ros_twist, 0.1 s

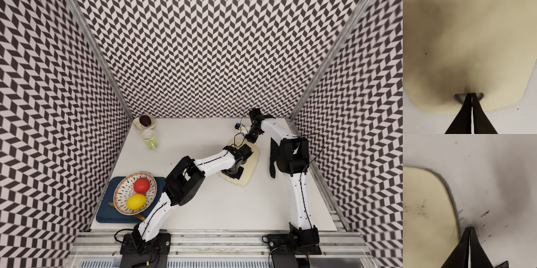R 546 -228 14, 25 4 -97, 84 -51 20, 0. L 304 -89 14, 11 -14 -98, -51 -86 7, 0. Camera -43 68 794, 63 1 -78, 0 -100 -1

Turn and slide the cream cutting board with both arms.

right_twist: {linear: {x: -0.089, y: 0.041, z: 0.001}, angular: {x: 0.05, y: 0.24, z: -0.23}}
right_gripper: {position: 0.000}
left_twist: {linear: {x: -0.010, y: 0.083, z: 0.002}, angular: {x: 0.16, y: 0.10, z: -0.07}}
left_gripper: {position: 0.000}
